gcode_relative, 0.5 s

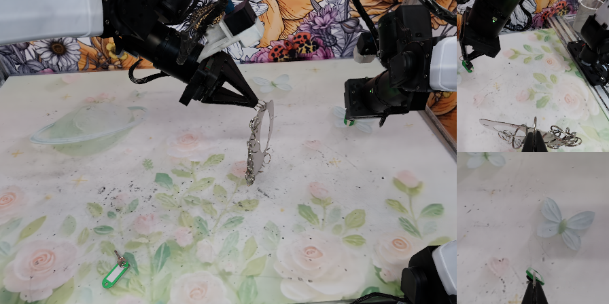R 365 -312 115, 65 0 -76, 0 -100 0, 2. L 267 -87 219, -23 -83 -52, -97 25 2, 2. Camera -137 -39 512, 71 -3 -71, -6 -100 -2

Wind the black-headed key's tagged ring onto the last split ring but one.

T1 G91 G1 X0.0 Y0.0 Z0.0 A0.0 B0.0 C0.0 S0.0
T2 G91 G1 X-4.4 Y49.4 Z-1.5 A-0.2 B0.2 C9.2 S0.0
